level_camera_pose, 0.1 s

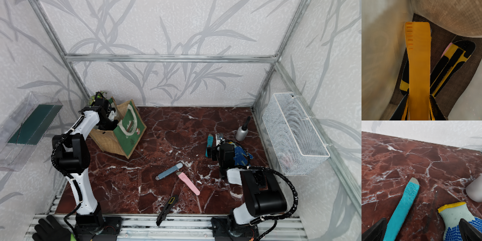R 214 848 501, 1 48 87, 99 -13 6, 95. L -378 832 586, 9 97 24, 100 -9 0, 25. Camera 929, 0 78 63, 100 0 0
R553712375501548587599487506095 L405708396509597524600491500025

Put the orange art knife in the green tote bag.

L407713395510598520599489501040
